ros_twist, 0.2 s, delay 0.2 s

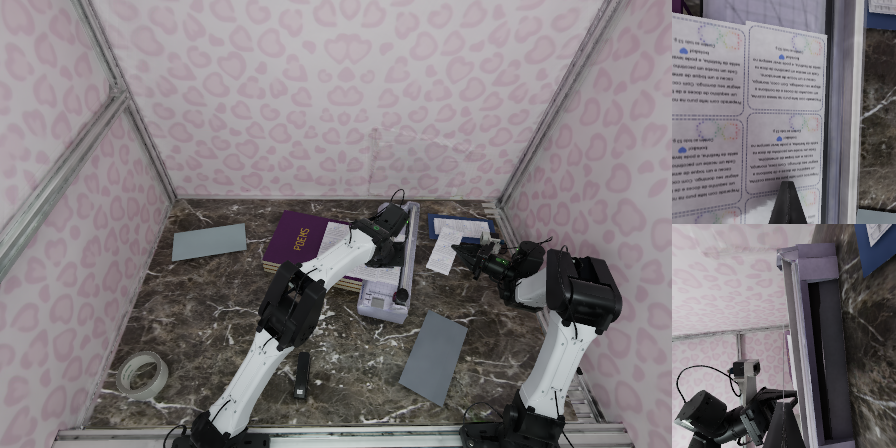R 458 -289 103, 63 77 -10, -12 -3 -99, 1. L 435 -103 77, 31 -37 -88, -26 -92 29, 0. Camera -112 101 889, 65 -5 -76, -5 -100 3

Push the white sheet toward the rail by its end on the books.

right_twist: {linear: {x: 0.138, y: -0.111, z: -0.006}, angular: {x: -0.31, y: 0.61, z: -1.06}}
right_gripper: {position: 0.000}
left_twist: {linear: {x: 0.057, y: 0.077, z: 0.052}, angular: {x: 0.11, y: -0.16, z: -0.01}}
left_gripper: {position: 0.040}
